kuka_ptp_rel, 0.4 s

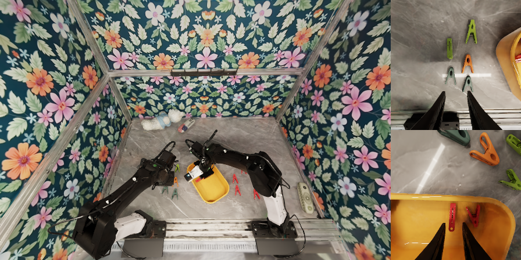R joints 49 120 90 -53 -11 -74, 254 38 56, -7 22 -97, 83 56 6, 30. L joints -29 69 46 -56 -5 -26, 203 215 103, 19 -1 -98, -2 -100 0, 37. Camera -109 54 904, 63 1 -77, 0 -100 -1

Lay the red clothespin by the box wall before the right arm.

R: PTP_REL {A1 0.23, A2 2.08, A3 -1.00, A4 1.77, A5 0.47, A6 4.83}
R: GRIP(28.6)
L: GRIP(37.9)
